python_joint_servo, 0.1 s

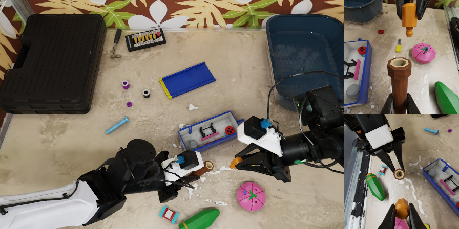R joints 18 73 46 -43 -50 -51, 203 -102 145, -4 79 -61, 97 -10 -20, 19. L joints -47 81 23 27 23 15, 191 1 80, 23 -83 -50, -96 -26 0, 18. Camera 18 24 703, 47 5 -88, 3 -100 -4
right.servo_j([0.308, 1.283, 0.810, -0.742, -0.875, -0.884])
right.gripper.move(0.019)
left.servo_j([-0.819, 1.420, 0.396, 0.467, 0.405, 0.255])
left.gripper.move(0.018)

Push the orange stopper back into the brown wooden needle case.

right.servo_j([0.384, 1.244, 0.804, -0.570, -0.908, -0.682])
right.gripper.move(0.006)
left.gripper.move(0.005)
